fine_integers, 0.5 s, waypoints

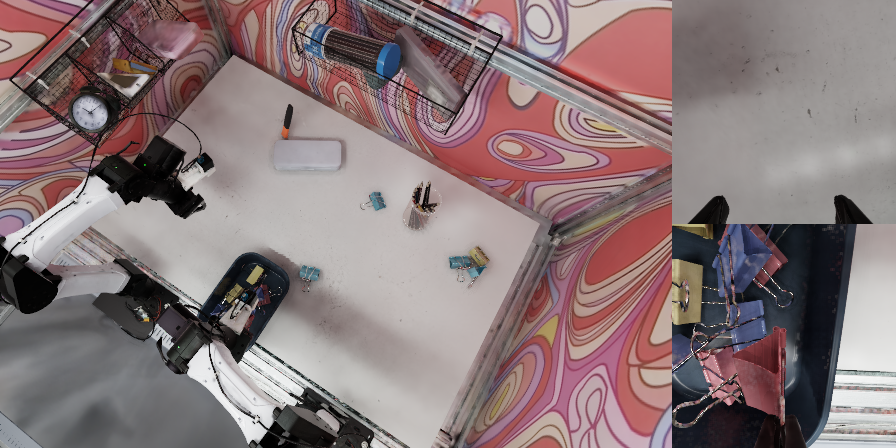R 56 -8 104, 19 -2 -98, 7 -100 3, 2. L 265 279 137, 27 -8 -96, -26 -97 1, 56. Camera 156 -215 1037, 26 16 -95, 53 -85 0
5563,-804,10363,30987,1070,3007,151,26540,27884,13666,30416,-3969,4300,5576

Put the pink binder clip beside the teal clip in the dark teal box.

6036,-1054,8212,31107,241,3114,0,26553,27875,13663,30401,-3969,4319,5660
